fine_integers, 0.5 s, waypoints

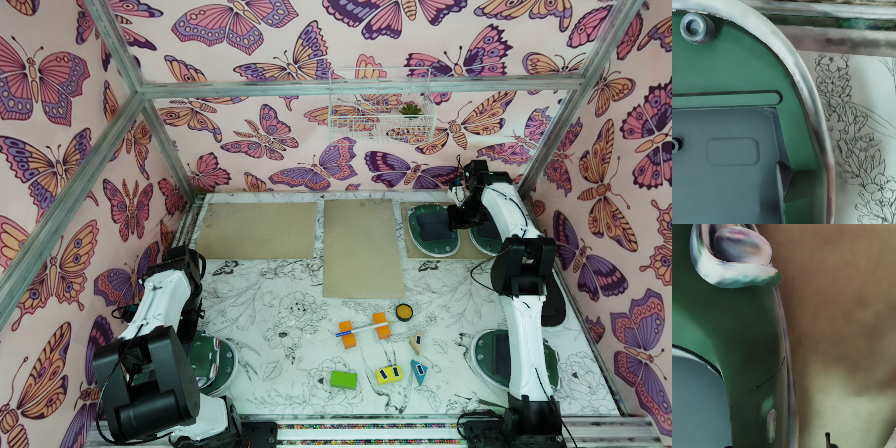R 555 -299 44, 22 7 -97, 17 -99 -3, 38. L 204 440 96, -12 38 -92, 99 10 -9, 43. Camera -116 61 883, 63 1 -77, -1 -100 -2
55463,-29871,4385,-30603,-2507,-3439,3768,20353,44023,9648,-18799,-20293,-2834,4340

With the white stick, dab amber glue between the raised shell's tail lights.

55269,-29396,8257,-30178,-2643,-4244,3762,20755,44970,8633,-18611,-20236,-3371,4356
